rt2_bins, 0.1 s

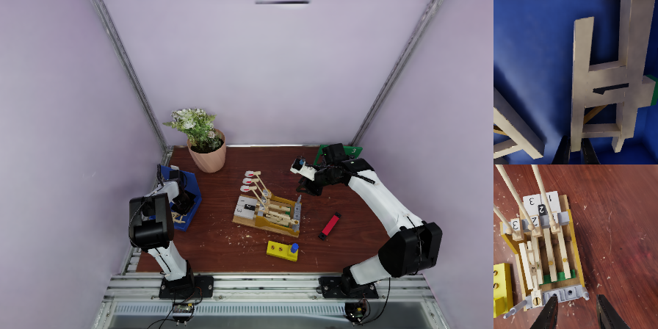R 324 -140 214, 25 57 -78, 91 -42 -1, 34. L 324 358 19, 14 -3 -99, 87 -48 13, 8. Camera -123 67 884, 64 1 -77, 0 -100 -1

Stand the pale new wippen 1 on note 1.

0 128 128 128 128 128 128 153 127 128 130 128 129 128 253
